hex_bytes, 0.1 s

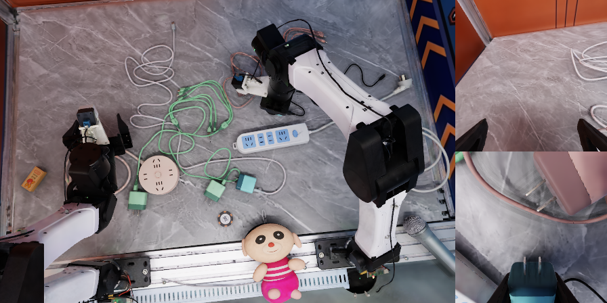R 126 737 265, 2 100 -2, 31 1 95, 40. L -316 693 203, -29 38 88, 95 19 23, 94. Camera 768, 0 98 18, 100 0 0

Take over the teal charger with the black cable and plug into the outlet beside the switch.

7F97F37E284681B88AFFF82984B7C880B832889000
